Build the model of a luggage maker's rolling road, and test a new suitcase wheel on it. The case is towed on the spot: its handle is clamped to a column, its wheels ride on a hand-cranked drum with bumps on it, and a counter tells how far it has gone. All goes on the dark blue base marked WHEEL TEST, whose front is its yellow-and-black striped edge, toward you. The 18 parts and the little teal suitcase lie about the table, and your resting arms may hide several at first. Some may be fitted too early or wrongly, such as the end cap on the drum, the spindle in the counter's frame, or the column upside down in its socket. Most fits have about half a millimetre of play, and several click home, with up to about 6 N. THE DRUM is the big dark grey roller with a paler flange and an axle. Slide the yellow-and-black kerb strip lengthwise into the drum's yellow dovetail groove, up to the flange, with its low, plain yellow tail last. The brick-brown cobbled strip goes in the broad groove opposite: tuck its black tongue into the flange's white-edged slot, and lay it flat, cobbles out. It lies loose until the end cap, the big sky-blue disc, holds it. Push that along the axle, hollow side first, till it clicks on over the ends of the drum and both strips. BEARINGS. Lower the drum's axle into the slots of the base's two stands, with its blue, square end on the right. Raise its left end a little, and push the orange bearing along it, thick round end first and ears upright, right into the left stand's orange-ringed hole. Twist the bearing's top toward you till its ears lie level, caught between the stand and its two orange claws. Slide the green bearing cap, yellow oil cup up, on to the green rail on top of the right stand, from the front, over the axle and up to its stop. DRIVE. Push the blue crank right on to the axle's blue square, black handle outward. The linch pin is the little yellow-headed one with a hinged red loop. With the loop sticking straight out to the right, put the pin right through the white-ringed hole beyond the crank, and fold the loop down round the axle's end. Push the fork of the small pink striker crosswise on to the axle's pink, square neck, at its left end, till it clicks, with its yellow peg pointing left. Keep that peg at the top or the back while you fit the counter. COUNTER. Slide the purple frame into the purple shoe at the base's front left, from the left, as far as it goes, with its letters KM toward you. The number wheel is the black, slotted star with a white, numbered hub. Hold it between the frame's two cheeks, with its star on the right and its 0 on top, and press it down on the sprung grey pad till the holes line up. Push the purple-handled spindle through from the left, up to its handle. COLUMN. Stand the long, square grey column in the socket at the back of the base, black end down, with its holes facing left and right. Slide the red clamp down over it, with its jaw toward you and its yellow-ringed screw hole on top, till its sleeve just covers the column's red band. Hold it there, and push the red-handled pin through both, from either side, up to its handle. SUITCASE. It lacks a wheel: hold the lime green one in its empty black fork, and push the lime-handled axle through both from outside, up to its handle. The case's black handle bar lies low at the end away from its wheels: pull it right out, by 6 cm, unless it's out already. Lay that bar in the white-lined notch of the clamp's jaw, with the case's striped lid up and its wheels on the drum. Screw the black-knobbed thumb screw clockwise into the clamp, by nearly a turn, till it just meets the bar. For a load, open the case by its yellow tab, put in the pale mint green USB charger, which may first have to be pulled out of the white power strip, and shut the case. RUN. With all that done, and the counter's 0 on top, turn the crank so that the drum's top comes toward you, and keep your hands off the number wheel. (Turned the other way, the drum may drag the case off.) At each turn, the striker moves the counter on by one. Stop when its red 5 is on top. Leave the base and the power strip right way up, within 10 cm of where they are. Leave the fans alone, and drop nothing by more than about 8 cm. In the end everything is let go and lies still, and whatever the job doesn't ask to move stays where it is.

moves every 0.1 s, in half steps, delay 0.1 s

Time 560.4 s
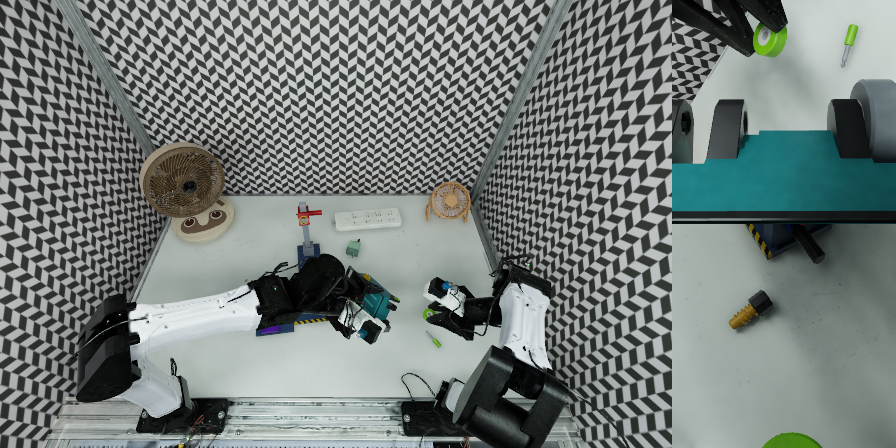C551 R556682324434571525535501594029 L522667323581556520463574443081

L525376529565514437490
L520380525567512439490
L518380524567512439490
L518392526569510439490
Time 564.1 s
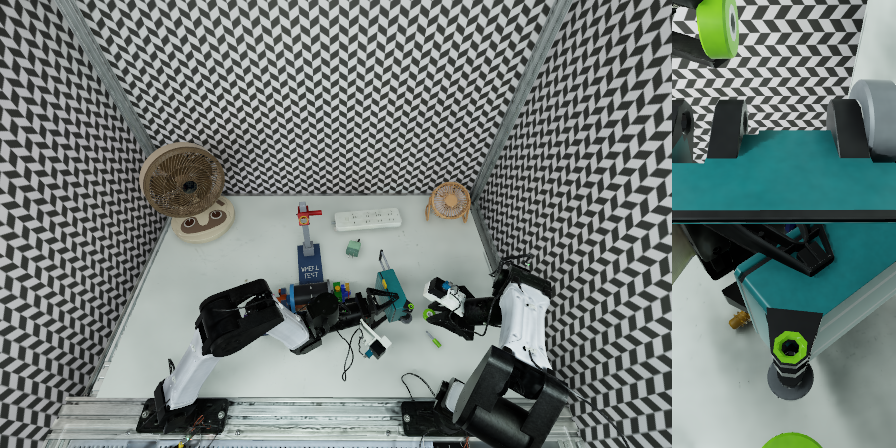C551 R556682324434571525535500594029 L538690334596499528501600500081

hold
R492500503
R485498506
R487498508
R483498509500502500490
R483498511
R485498508
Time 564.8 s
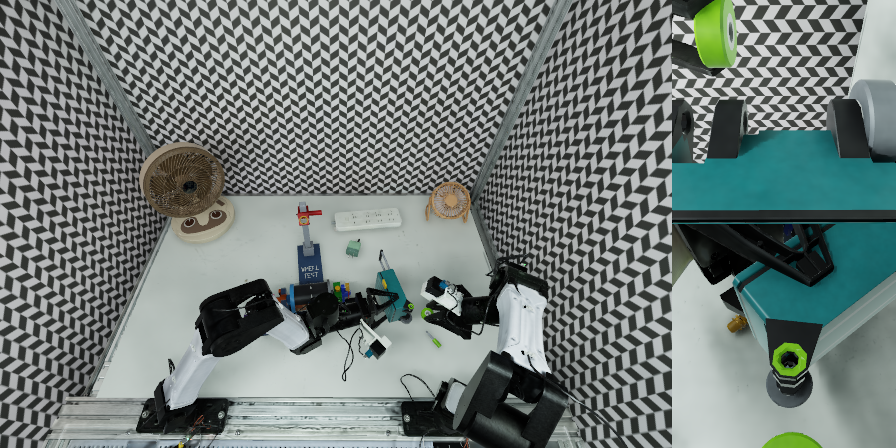C551 R555682324435571525536500593029 L538690334596499528501600500081

R487498510
R487500510
R485500508
R483500509
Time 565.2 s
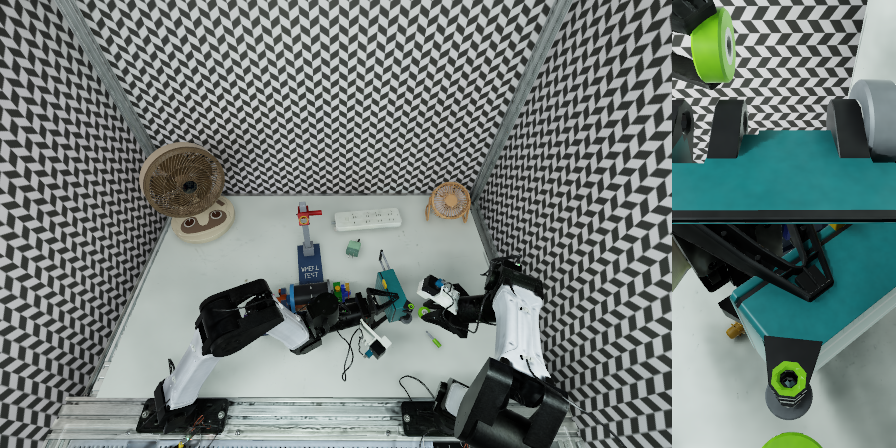C551 R553682325435572525536500593029 L539690334596499527501600500081

R487498508
R491498507
R495498507
R495498505
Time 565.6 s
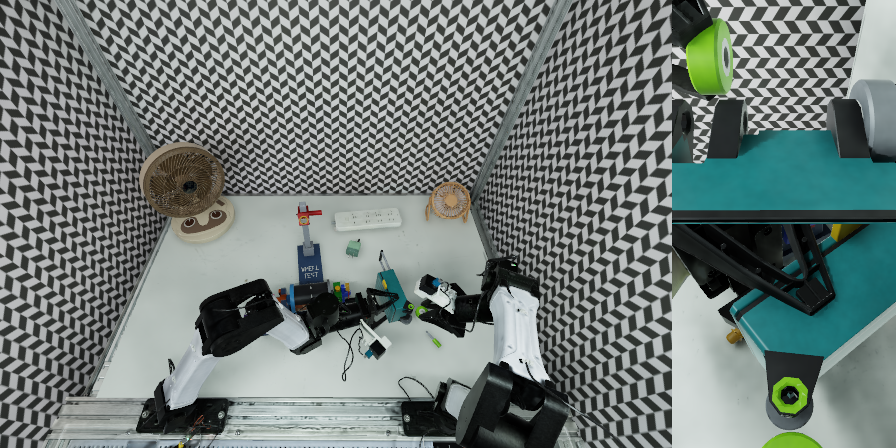C551 R552682325435572525537500593029 L539690334596500527500600500081

R495498505
R495498505
R495498505
R496498503
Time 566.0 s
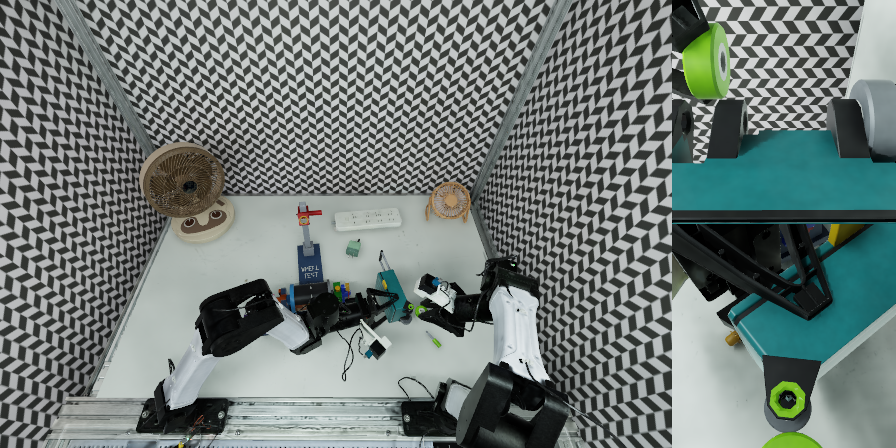C551 R552682326435571525537500593029 L539690334596500527500600499081

hold
hold
hold
R498500500500502500490
R494500501
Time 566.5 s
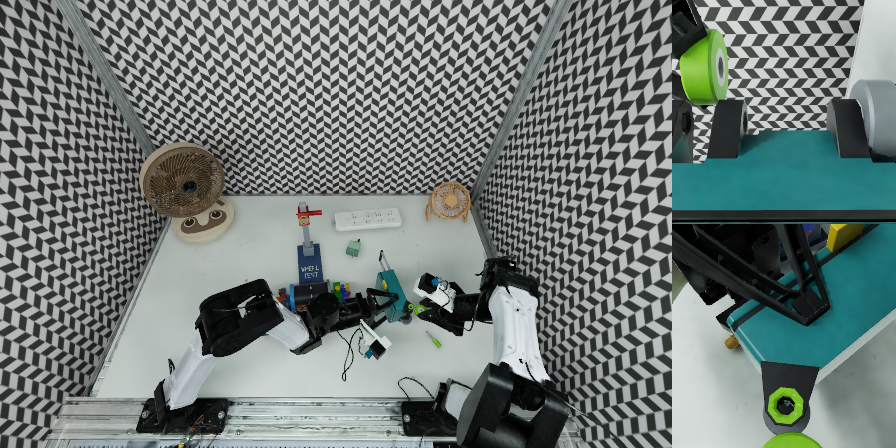C551 R552682326434571526537500593029 L539690334596500527500600499081

R494500501498504500490
R494502501498506502490
R496502501498506502490
hold
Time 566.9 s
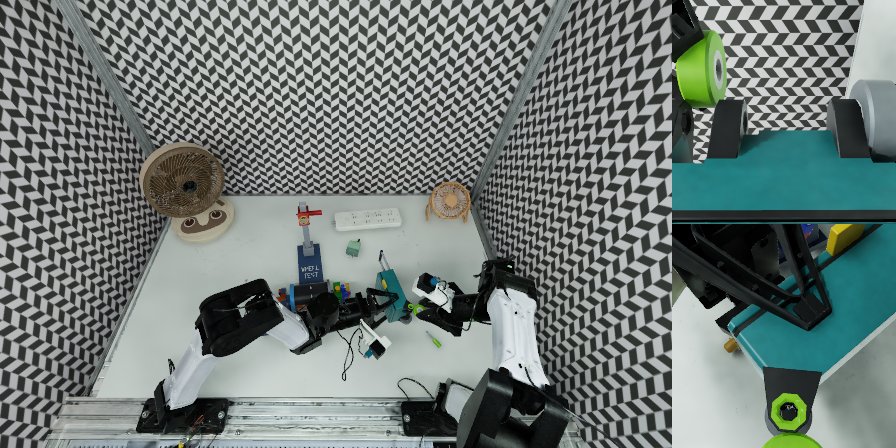C551 R551682326435571527539501592029 L538690334596500527500600499081

hold
hold
hold
R496500503
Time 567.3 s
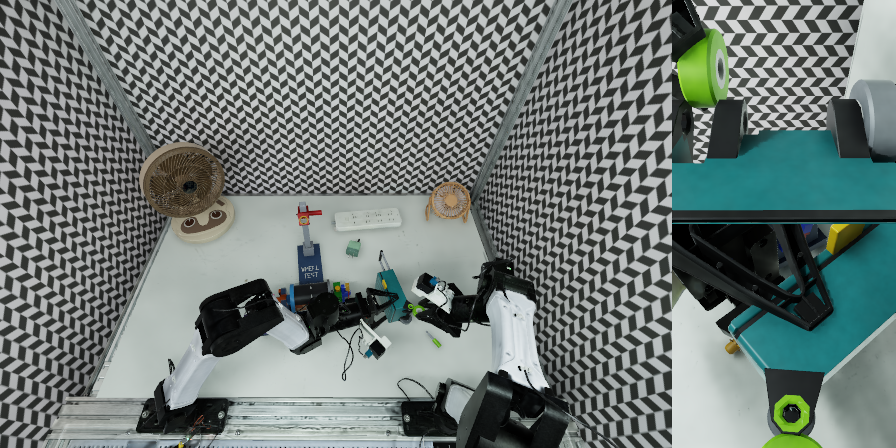C551 R551682326435571527540502592029 L538690334596500527500600499081

R497500505500498500490
R493500505
R493500505
R491500507
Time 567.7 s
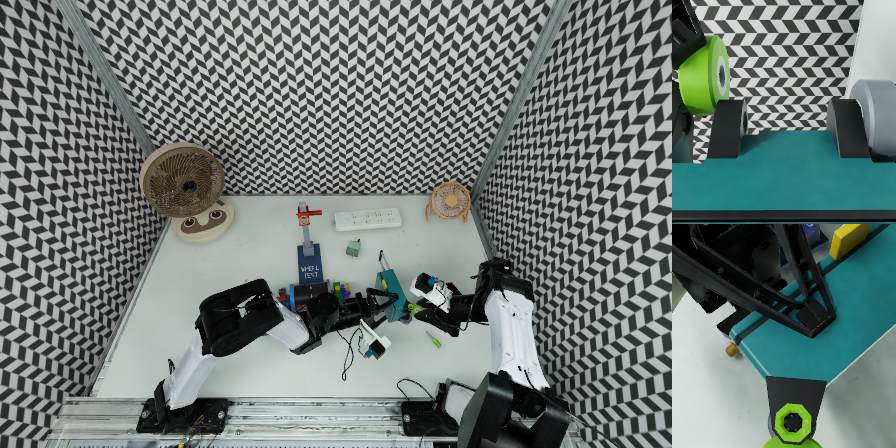C551 R550682326435571526539501592029 L538690334596500527500600499081

R491500507
R489500508
R491500505
R491500505
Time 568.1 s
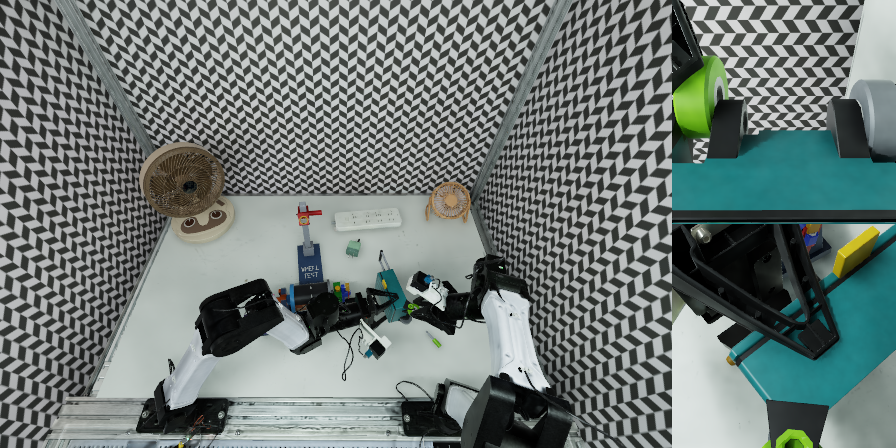C551 R547682327434571526538502592029 L538690334596500527500600499081

R493500507
R495500507
R495500507
R499502506
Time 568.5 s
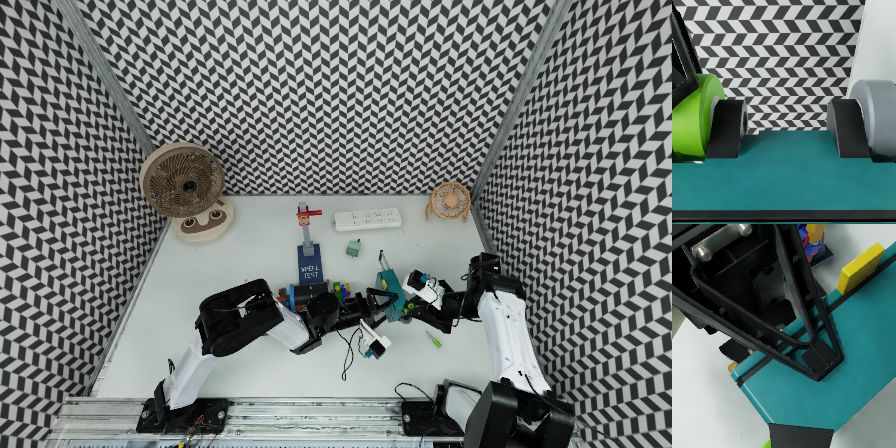C551 R545682328434570526538502592029 L538690334596500527500600499081

R503502504
R505502503
R505500503
R505500503
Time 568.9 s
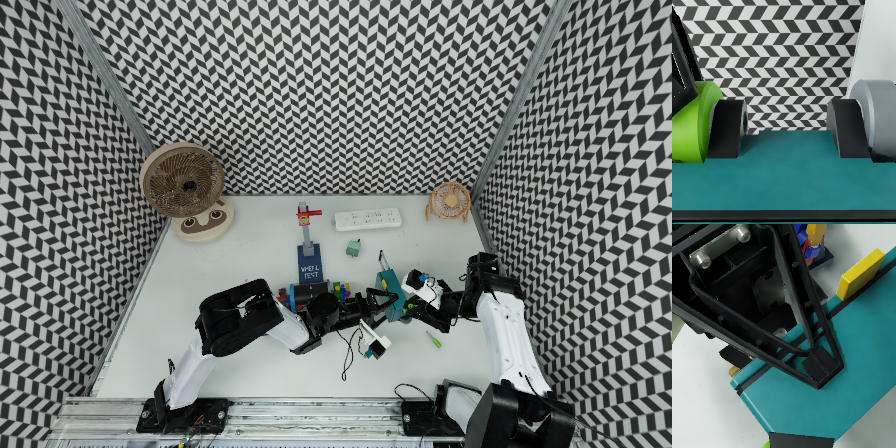C551 R545682328434570526539503592029 L538690334596500527500600499081

R505500503
R505500503
R504502501
R504502501
R504502501
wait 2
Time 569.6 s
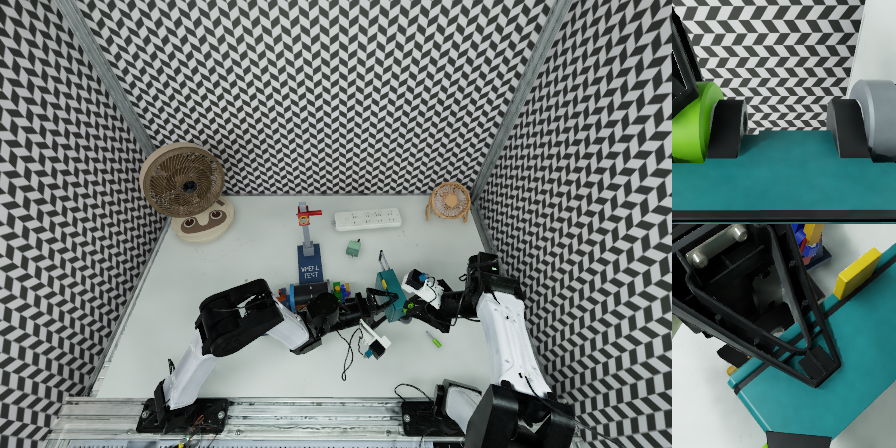C551 R545682328434571526539502592029 L538690334596500527500600499081

hold
hold
R500500500500500500514
R498498500500500502514
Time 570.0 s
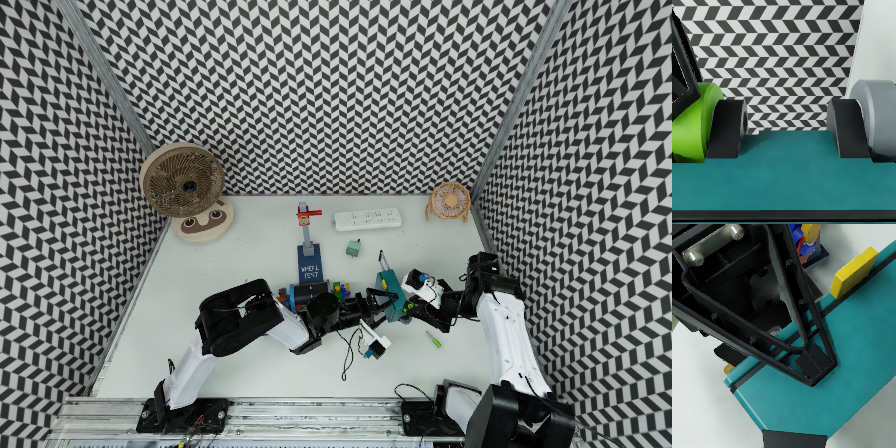C551 R545682328435571527539502592030 L538690334596500527500600499081

R510486496500500502511
R523474492 L502496500
R528440487 L502494500
R528414484 L500494502
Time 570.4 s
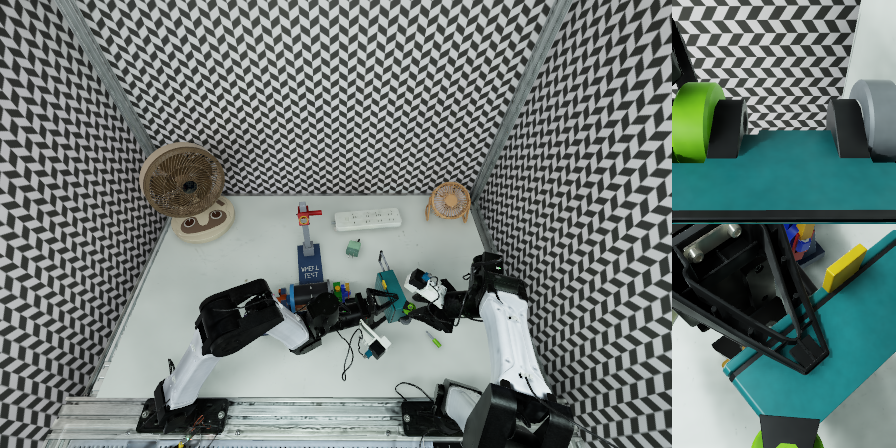C551 R548680328436571528540500591042 L538691334596501527499600499081

R532448483496508503500 L500496502
R540498482492522501500 L500496502
R539550478486530504500 L502494500
R537572480490530502500 L502494500
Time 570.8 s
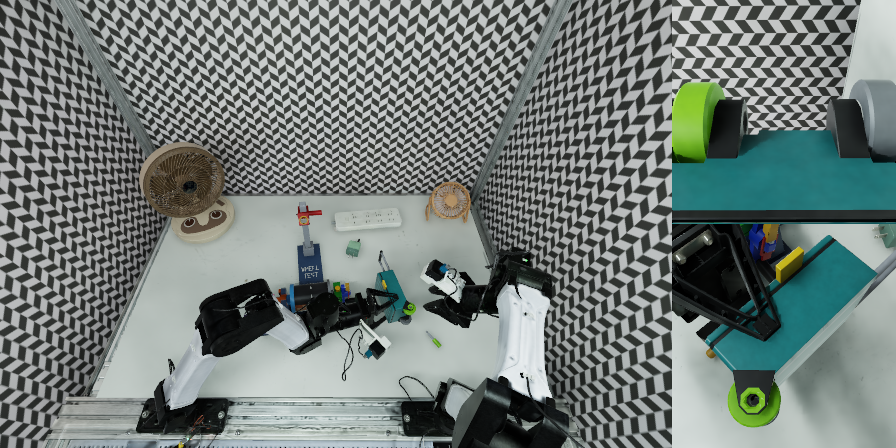C551 R555673328439572535548498588042 L538691334596501527499600499081

R539576488493530497500 L502496500
R541578494497530494485 L500494502
R544578495499532494485 L500496502
R543580493499532494491 L500496502
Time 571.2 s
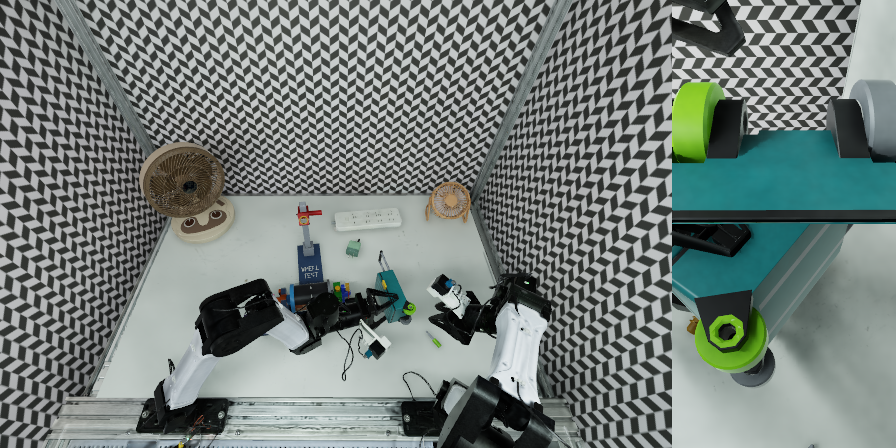C551 R561686325445573541561502579032 L538691334596501527499600499081

R539580490499532494500 L502496500
R535574491499530494500 L502496500
R529564491501526494500 L500494500
R527552494501522494500 L500496502
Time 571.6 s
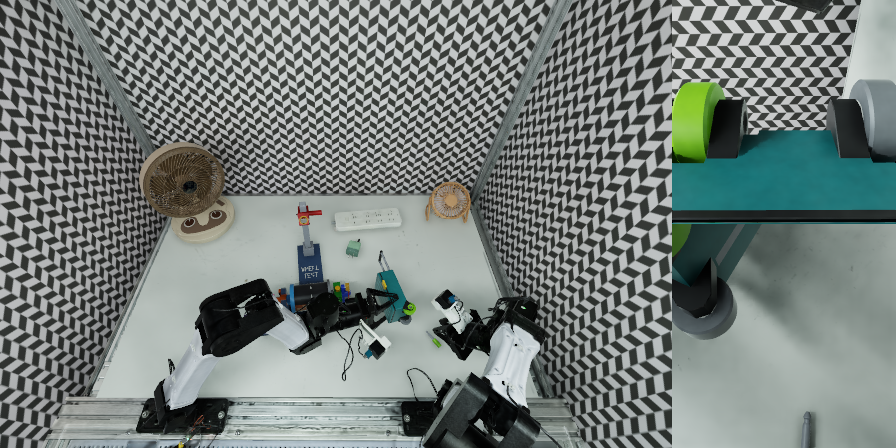C551 R565698322454575548573502568027 L538691334596501527499600499081

R520532497501516496500 L500496502
R516528498499514496500 L500496502
R512526496500512498500 L500496500
R509528491498512498500 L502496500
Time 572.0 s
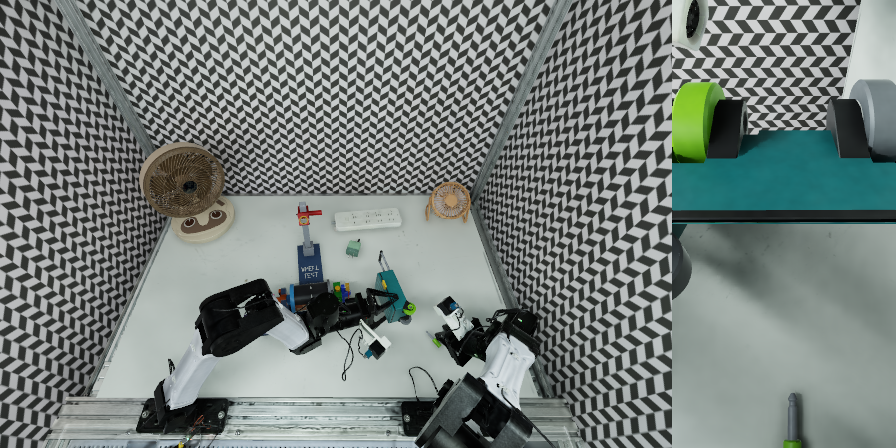C551 R568704321460575552579500562027 L538691334596501527499600499081

R509526491498512500500 L502496500
R507522493498510500500 L500496502
R507522493498510500500 L500496502
R505522491498510500500
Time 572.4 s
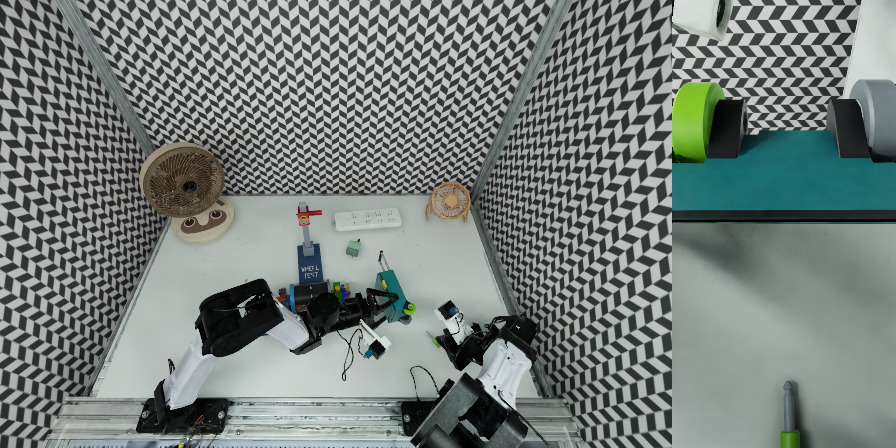C551 R569707320463576553581499558027 L538690334596501527500600499081

R505522491498510500500
R503516493498508500500
R501510496
R502506498
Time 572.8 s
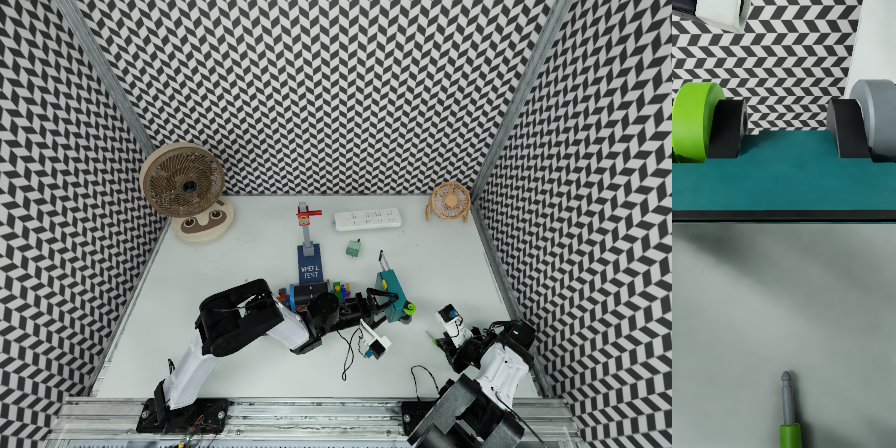C551 R570709319465576555583499555027 L538690334596500527500600499081

R499506496
R499508496
R499508494
R499506496
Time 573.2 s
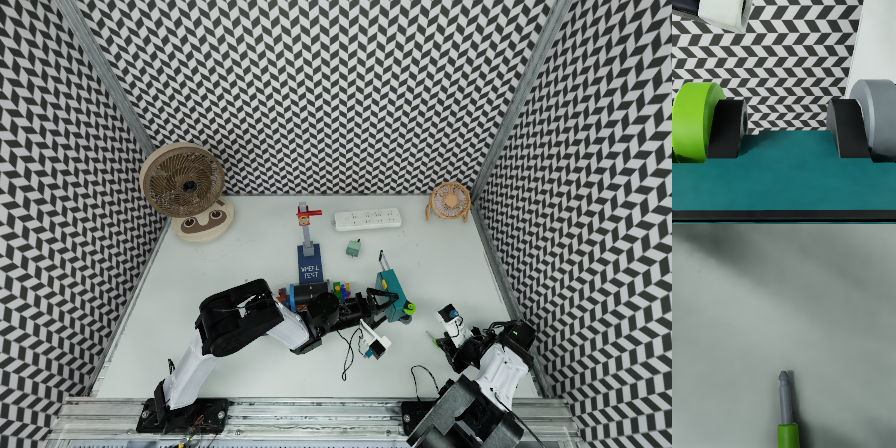C551 R570710319465576555584499555027 L538690334596500527500600499081

R499504496
R498502498
hold
hold
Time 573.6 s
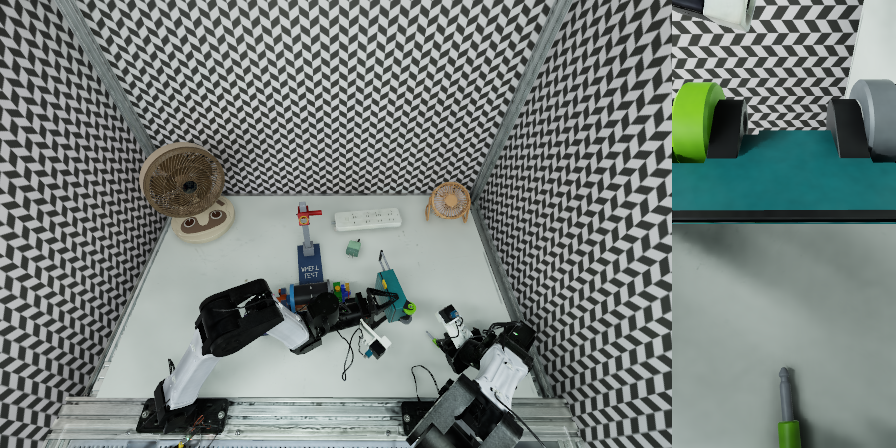C551 R570710319466576555584499554027 L538690334596500527500600499081

hold
hold
R500514500500494500500
R500526500500490500500
R500528502502488500500
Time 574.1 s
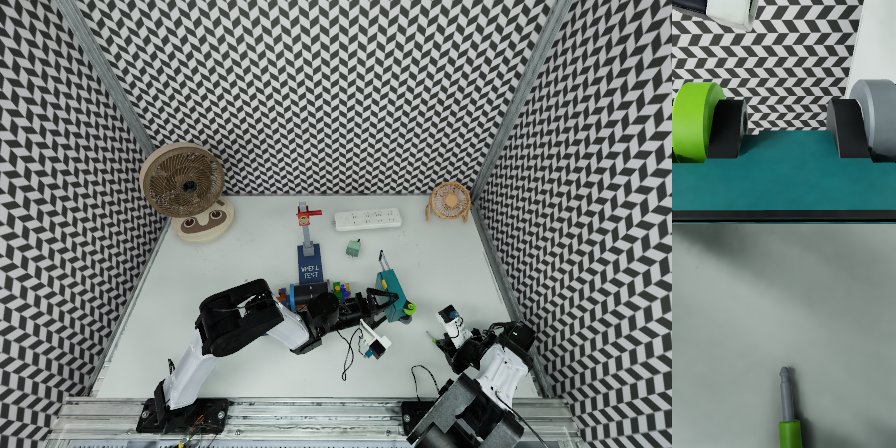C551 R570711319465576554584501554027 L538690334596500527500600499081

R501524504504490497500
R505514509509492493500
R505512509509492493500
R503512508507492495500
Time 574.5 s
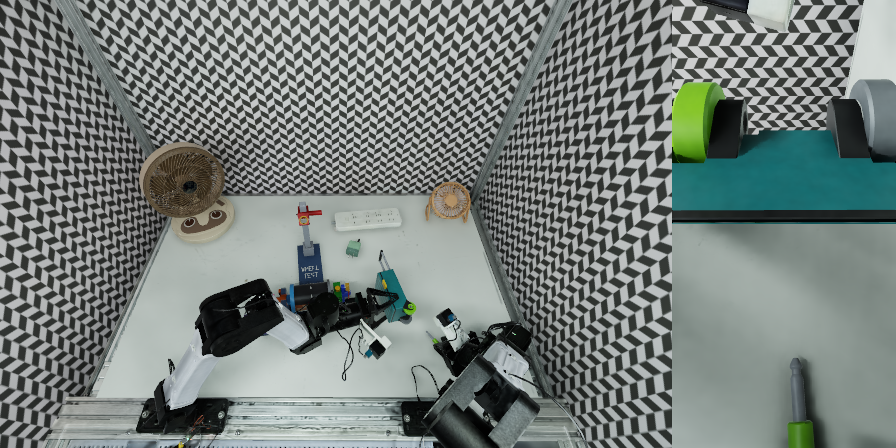C551 R569716318462577551583503556027 L538690334596500527500600499081

R501514508506492497500
R499514508506494497500
R499510508506496497500
R501502508506496497500
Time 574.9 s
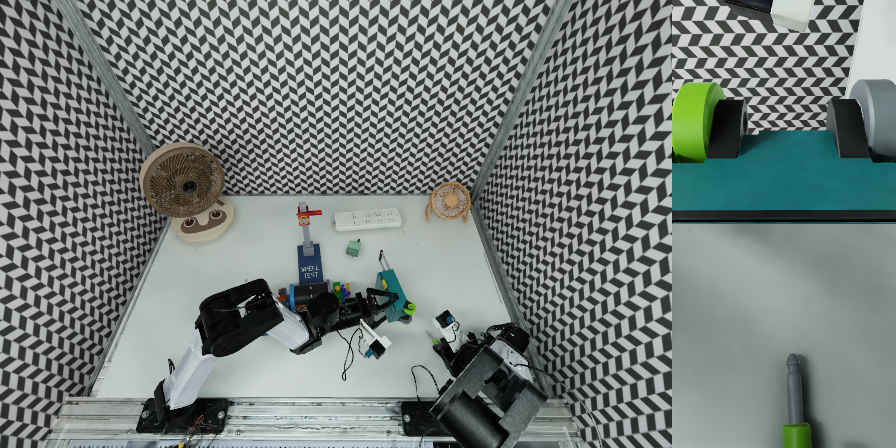C551 R570719318462577551582502557027 L538690334596500527500600499081

R499498508506496497500
R499496506
R497496505
R496496503
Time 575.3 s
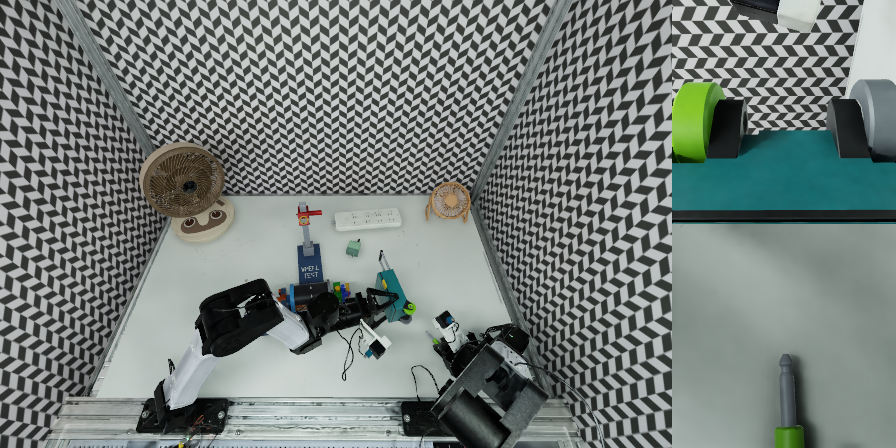C551 R570719319463577552582501557027 L538690334596500527500600499081

R496496503
R496496503
R496496503
R498496502
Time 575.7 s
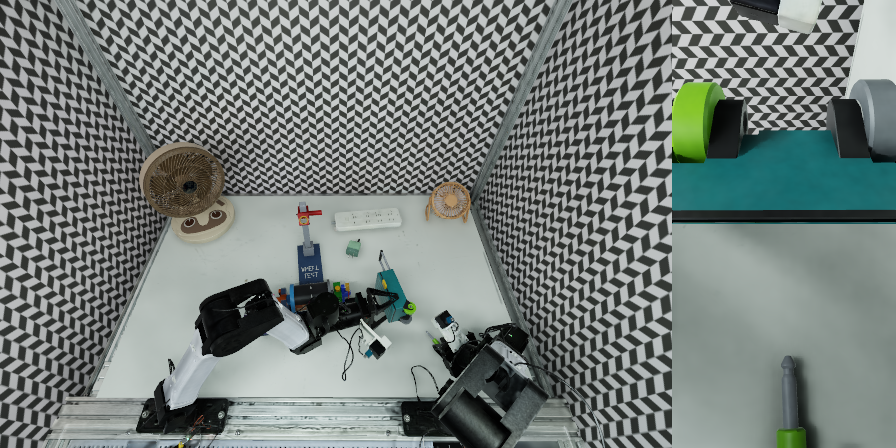C551 R570719319463577552581501558027 L538690334596500527500600499081

hold
hold
hold
R500500500500500500473
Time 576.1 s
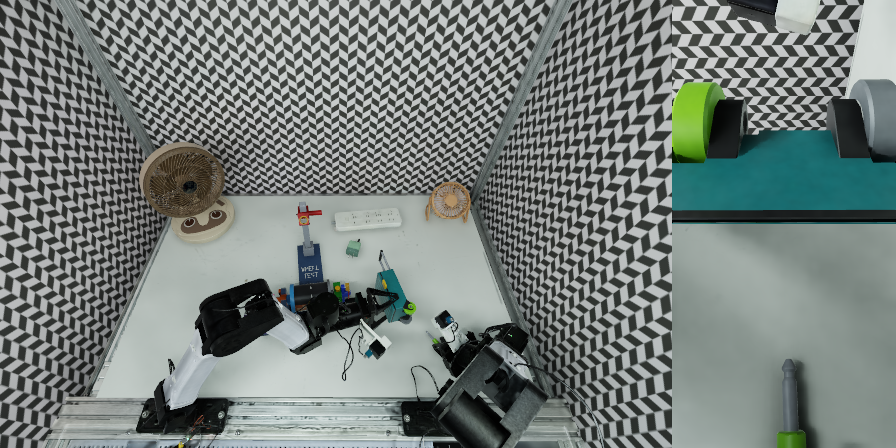C551 R570719319462576552581500559027 L538690334596500527500600499081

R500500500500500500473
R500500500500500500491
R500500500500500500490
R500500500500500500490
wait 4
R500476502
R503452504498502500490
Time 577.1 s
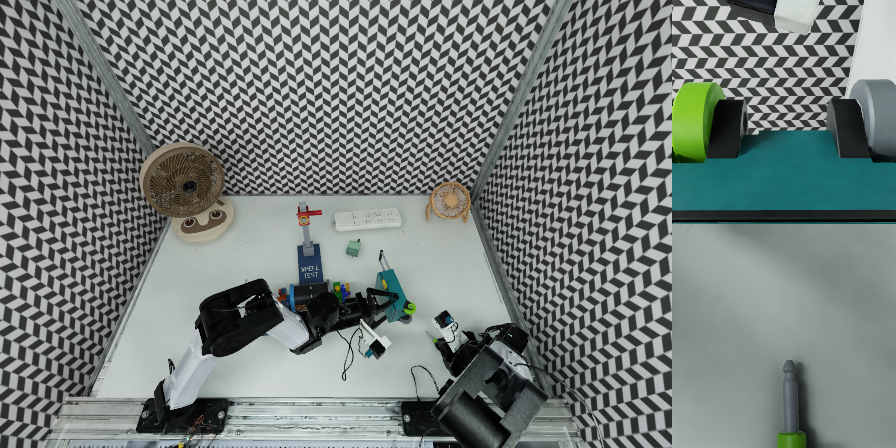C551 R570719319462576552581500559010 L538690334596500527500600499081

R517432516488512500491
R530426526476522500490
R537430527464534502491
R542436524456546501491
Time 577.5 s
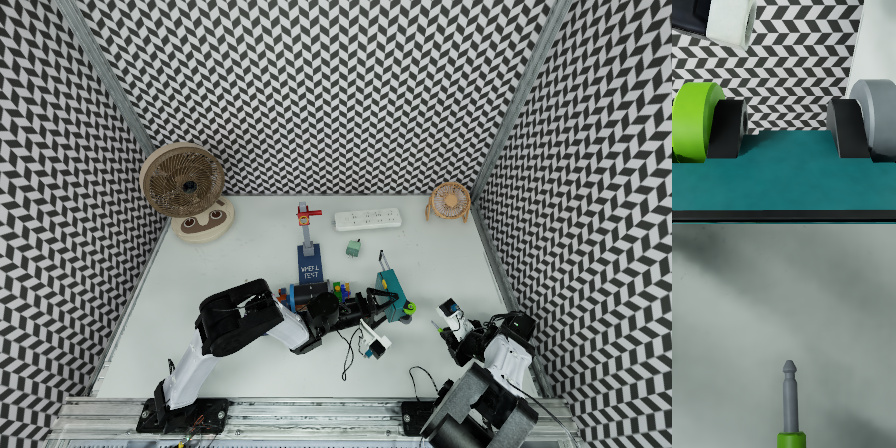C551 R572708324465578553582498557010 L538690334596500527500600499081

R542434522457554499491
R542432522459558498491
R537432518463562498491
R535430517467566499490
